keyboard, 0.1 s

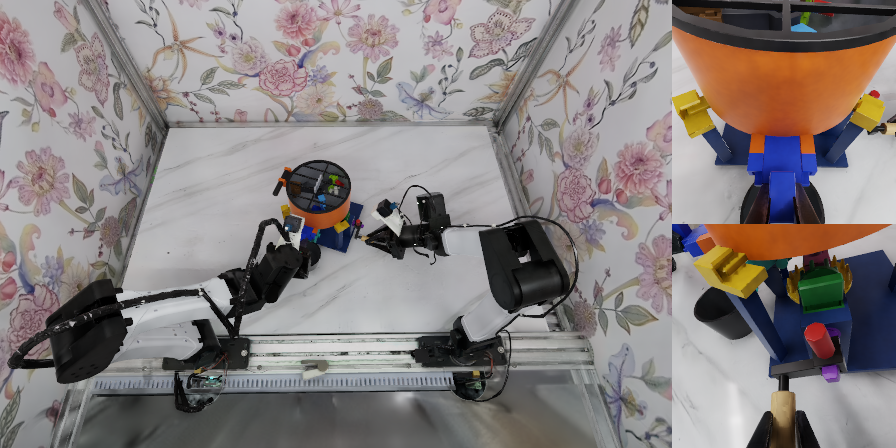R 96 839 436, -86 48 16, 31 26 91, 14. L -81 777 398, 31 46 83, 94 -2 -34, 14. Camera 903, 0 87 50, 100 0 0

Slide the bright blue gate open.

R> d1 r2 w1 x14 L> a1 w1 x3
